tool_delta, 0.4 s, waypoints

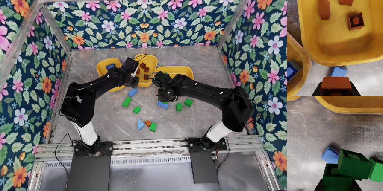R 114 790 411, -4 96 28, 100 4 2, 31. L -75 794 522, 15 89 44, 94 1 -34, 31. Camera 896, -1 88 48, 100 1 0

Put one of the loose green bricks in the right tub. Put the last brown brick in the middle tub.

R610563512507503495469 L658523573497520524469
